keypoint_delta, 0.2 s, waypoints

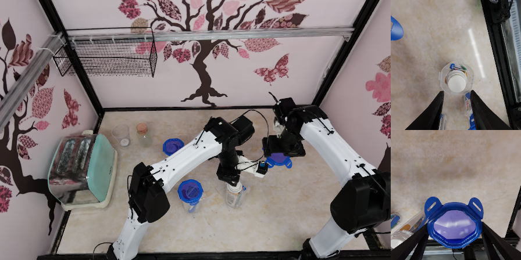R 285 698 455, 0 99 15, 100 0 -2, 86. L 119 699 365, 28 95 -10, -32 -1 -95, 47. Camera 882, -2 77 64, 100 2 0

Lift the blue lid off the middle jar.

R500500500511500499489500500 L503511500502500505499499497
